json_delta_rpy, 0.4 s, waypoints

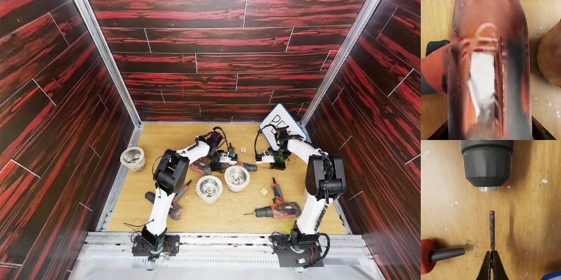R 358 -265 52, 3 14 -99, 99 -10 2, 4. L 380 -2 34, 3 -45 -89, -99 11 -9, 67. Camera -134 62 897, 63 0 -78, 0 -100 -1

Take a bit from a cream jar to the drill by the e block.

{"right": {"position": {"x": -2.0, "y": 3.5, "z": -4.5}, "rotation": {"roll": 0.0, "pitch": 0.9, "yaw": 0.1}, "grip": 0.00}, "left": {"grip": 0.28}}
